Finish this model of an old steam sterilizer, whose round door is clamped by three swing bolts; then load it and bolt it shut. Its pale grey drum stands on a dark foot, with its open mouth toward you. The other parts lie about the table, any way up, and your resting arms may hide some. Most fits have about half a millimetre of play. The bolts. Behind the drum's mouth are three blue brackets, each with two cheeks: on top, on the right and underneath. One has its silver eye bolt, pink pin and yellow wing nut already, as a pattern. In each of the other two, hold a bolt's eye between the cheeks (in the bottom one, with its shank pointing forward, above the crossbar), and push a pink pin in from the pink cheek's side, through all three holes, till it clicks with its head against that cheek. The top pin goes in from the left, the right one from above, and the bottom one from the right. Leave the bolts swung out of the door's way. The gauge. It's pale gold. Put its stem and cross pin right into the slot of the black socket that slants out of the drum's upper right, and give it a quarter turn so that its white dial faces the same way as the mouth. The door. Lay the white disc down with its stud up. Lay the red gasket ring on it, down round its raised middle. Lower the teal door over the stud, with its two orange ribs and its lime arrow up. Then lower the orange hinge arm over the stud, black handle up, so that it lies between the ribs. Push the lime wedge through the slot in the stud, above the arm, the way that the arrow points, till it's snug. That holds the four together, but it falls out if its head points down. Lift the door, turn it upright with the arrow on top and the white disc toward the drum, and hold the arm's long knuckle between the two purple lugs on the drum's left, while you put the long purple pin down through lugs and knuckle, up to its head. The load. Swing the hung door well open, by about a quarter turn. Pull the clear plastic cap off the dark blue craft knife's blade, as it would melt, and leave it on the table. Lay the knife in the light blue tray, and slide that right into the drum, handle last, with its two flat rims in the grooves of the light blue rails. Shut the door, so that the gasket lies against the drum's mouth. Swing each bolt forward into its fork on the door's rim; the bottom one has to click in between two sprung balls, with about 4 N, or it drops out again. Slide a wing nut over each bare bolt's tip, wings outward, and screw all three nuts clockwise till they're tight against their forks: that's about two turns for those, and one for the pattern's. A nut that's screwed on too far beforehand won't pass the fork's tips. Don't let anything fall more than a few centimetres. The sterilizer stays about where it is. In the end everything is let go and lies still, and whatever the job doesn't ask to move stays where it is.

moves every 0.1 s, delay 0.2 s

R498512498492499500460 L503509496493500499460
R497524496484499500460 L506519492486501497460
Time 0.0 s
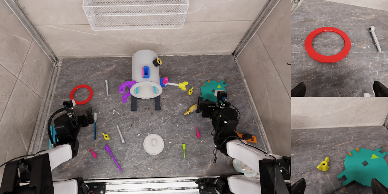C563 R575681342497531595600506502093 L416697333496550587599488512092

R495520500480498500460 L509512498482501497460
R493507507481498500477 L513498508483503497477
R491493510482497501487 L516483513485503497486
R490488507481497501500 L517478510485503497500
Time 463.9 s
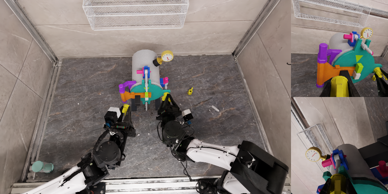C563 R521659334501502600460591499021 L480642313519504598597481482021

R498497500 L499496499
R498497500
R498498500
R498497500
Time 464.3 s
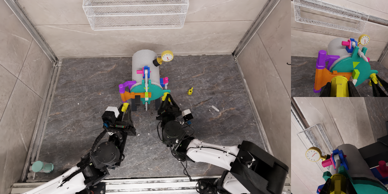C563 R521659334501502600459591499021 L480639312519500598596477482021

R498497500
R498498500
R498498501
R498498500
R498498500
R498498501
R498498500
R498498500501499501535
R498498501501499501535
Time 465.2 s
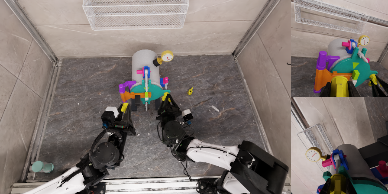C563 R521659334501502600459591499021 L480639312519500598596477482021

R503503501499501496522
R515520502494506487500
R517526501493507483500
R516526500493507483500
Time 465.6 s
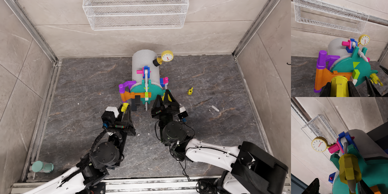C563 R516652333494495600444583501054 L480639312519500598596478482021

R514523500494506484500
R511517501495505485500
R506511501497503465500
R503508500497502444500
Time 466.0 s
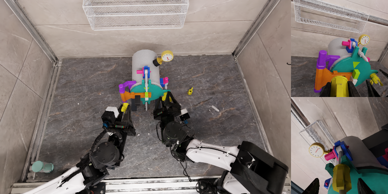C563 R518656333497499600448586499054 L480639312519500598596478482021

R502507500497501426500
R502506500497501416500
R502506500497501411500
R502505500497501409500
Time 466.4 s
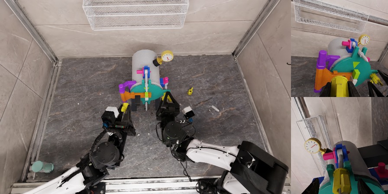C563 R519657333498500600485599500054 L480639312519500598596478482021

R501505500497501407500
R501505500497501405500
R501505500497501403500
R501505500497501402500
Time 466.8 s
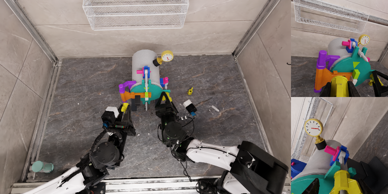C563 R519658333498500600554584501054 L480639312519500598596478482021

R501503500497501401500
R501503500497501399500
R501503500497501398500
R501503500497501397500
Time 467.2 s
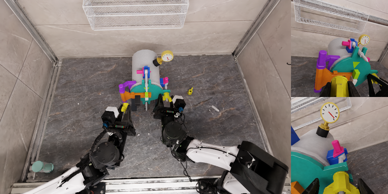C563 R520658333498501600597526502054 L480639312519500598596478482021

R501503501497501395500
R501502500497501395500
R501502500498501416500
R501502500498501438500
